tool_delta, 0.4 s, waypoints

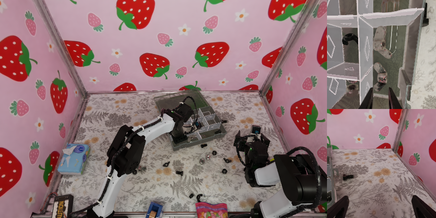R 398 785 484, 29 22 93, 96 -12 -27, 96. L 67 845 503, 18 96 20, 30 14 -94, 24. Camera 900, -2 77 64, 100 2 0

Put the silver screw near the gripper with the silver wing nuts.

R500500500 L437500424499487518499
